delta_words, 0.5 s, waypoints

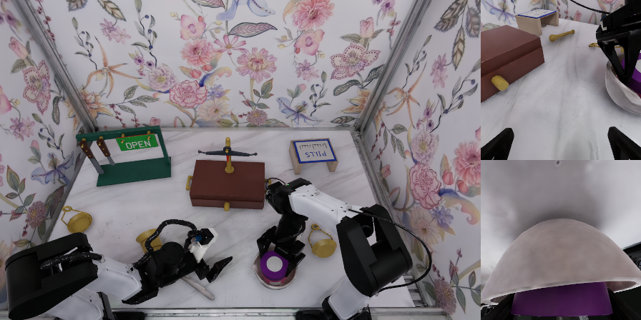R 97 798 288, -24 86 -44, 78 -10 -62, 79. L -62 797 337, 75 35 56, 60 0 -80, 93. Camera 865, 0 77 64, 100 0 0

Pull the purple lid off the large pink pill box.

R left 1 up 56 away 2 tipaway 2 cw 4 tipleft 3 close 4 L right 0 tipaway 0 open 1
